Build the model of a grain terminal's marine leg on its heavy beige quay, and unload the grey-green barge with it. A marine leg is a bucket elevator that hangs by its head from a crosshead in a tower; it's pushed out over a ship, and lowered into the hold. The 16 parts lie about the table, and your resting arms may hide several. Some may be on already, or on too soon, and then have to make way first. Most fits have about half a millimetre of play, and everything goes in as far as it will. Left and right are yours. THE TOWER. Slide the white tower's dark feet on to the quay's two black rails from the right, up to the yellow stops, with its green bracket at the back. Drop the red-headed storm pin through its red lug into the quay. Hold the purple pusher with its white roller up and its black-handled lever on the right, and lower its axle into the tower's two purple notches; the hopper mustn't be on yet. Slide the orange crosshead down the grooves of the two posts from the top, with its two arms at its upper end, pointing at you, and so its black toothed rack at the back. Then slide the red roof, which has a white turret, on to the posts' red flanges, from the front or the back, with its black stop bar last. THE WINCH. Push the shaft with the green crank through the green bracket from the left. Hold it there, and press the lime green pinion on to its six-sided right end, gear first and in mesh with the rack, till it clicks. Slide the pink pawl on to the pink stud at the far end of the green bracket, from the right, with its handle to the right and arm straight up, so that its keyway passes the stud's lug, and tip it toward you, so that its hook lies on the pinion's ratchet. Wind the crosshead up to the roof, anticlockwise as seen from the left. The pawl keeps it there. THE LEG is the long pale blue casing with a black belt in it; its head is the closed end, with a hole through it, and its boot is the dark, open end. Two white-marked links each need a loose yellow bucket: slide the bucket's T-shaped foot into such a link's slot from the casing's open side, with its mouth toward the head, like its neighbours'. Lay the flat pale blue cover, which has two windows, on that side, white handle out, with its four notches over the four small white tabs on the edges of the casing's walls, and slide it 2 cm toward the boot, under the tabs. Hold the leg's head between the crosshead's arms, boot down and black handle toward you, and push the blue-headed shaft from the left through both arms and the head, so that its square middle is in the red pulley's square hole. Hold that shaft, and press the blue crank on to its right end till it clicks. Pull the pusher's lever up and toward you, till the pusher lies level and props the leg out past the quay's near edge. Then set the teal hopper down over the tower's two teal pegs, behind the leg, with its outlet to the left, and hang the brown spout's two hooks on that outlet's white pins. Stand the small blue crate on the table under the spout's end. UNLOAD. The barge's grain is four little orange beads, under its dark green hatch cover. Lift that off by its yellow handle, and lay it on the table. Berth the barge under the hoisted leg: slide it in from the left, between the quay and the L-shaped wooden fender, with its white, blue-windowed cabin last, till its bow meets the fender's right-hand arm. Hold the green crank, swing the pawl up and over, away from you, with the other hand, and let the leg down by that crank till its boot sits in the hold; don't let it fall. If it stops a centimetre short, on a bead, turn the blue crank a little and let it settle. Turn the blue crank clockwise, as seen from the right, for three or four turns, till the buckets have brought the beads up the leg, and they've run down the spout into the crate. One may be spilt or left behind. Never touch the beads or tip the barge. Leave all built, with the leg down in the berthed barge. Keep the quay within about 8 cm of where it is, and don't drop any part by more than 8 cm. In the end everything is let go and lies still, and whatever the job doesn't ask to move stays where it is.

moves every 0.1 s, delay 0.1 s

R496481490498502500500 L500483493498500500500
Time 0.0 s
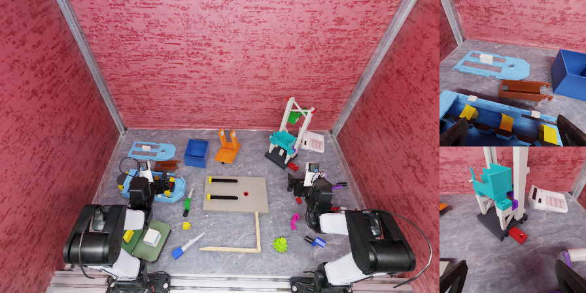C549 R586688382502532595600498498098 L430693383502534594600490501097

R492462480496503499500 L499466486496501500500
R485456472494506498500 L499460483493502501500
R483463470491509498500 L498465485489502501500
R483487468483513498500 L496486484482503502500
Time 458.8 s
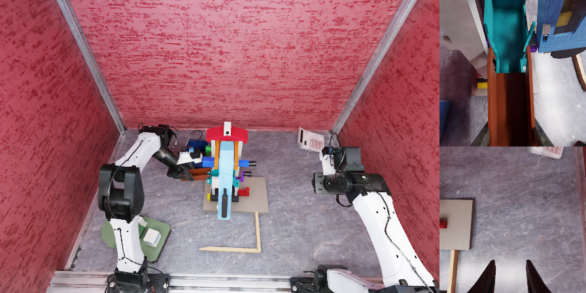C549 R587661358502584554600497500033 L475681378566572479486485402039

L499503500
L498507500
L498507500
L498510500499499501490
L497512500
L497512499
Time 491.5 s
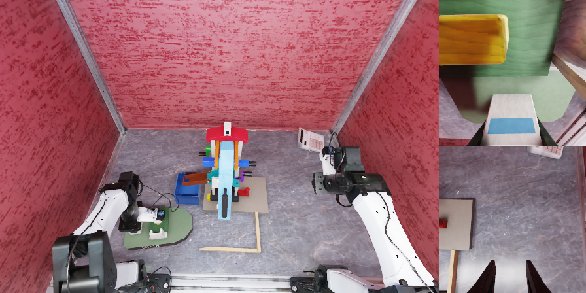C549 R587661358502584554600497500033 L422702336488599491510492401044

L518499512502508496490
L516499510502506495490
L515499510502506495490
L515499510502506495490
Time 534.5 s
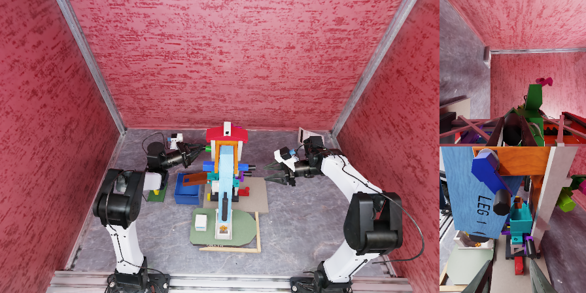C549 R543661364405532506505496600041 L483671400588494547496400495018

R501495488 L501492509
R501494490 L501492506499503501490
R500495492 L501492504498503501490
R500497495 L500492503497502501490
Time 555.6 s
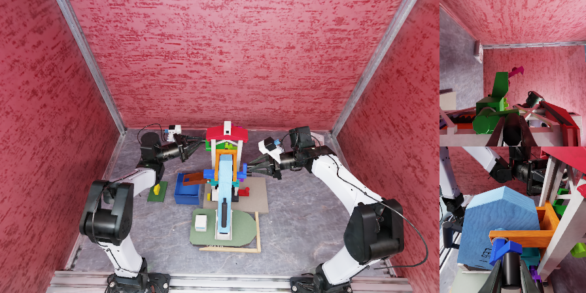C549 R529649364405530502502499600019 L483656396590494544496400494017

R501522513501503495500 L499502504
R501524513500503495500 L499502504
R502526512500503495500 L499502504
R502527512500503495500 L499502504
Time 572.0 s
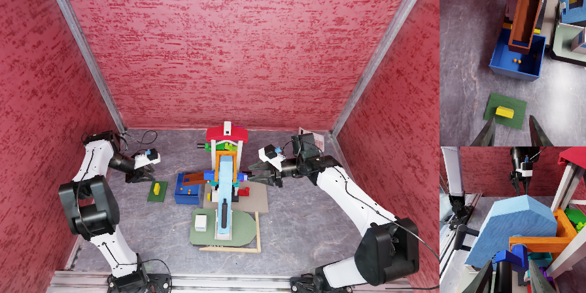C549 R528647355405531505504495600040 L436677376562579506515496401038

R514508497495502497500
R524504496495502497500
R522503497496501497500
R521497495
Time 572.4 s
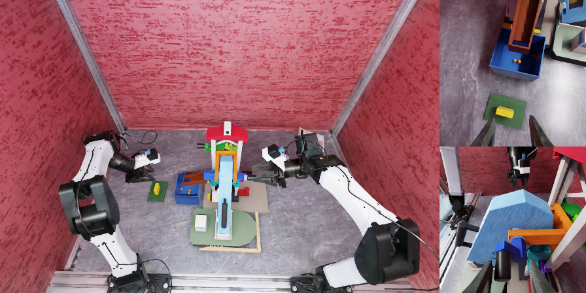C549 R532647356406532507507498600040 L436677376562579506515496401038

R518498493498498499500
R519500493497498499500
R515505494496498499500
R511506494496498499500
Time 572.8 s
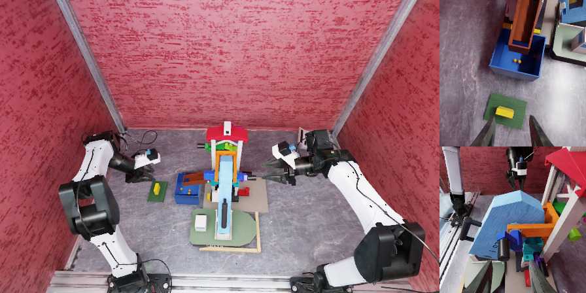C549 R538644356406533508507496600040 L436677376562579506515496401038

R509506494496497499500
R510504495496498499500
R510503496496498500500
R509503495496499500500
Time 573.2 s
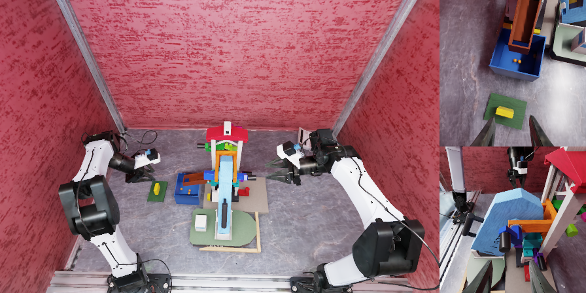C549 R541643355406533507506495600040 L436677376562579506515496401038

R509503495495499500500
R509503496495499500500
R506504496495498500500
R503506496495498500500
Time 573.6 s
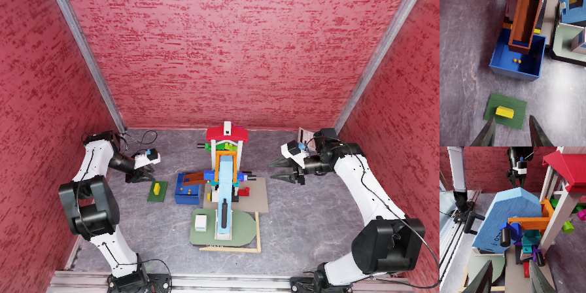C549 R544642355406533508506495600040 L436677376562579506515496401038

R500506495495498500500
R500506496496499500500
R500505497496499500500
R500505498496499500500
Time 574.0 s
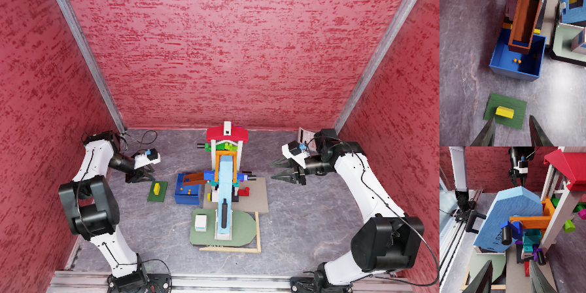C549 R544642355406534506505496600040 L436677376562579506515496401038

R500505498496500500500
R500504499
hold
hold
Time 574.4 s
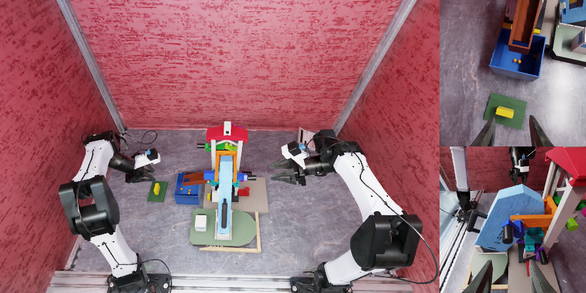C549 R544643354406534505505498600040 L436677376562579506515496401038

hold
hold
hold
hold
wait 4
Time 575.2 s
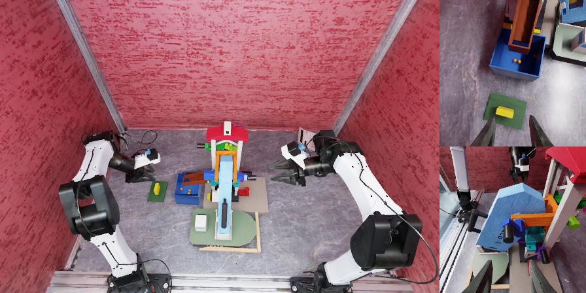C549 R544644354406534505505500600040 L436677376562579506515496401038

hold
hold
hold
hold
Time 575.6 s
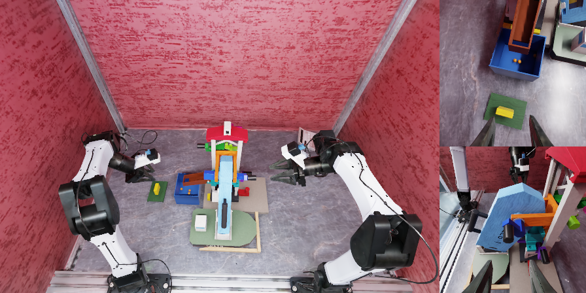C549 R544644354406534505505500600040 L436677376562579506515496401038

hold
hold
hold
hold
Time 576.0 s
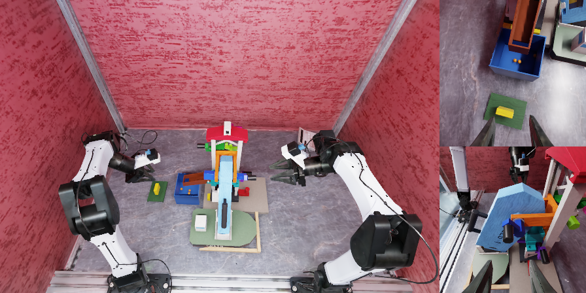C549 R544644354406534505505500600040 L436677376562579506515496401038

done
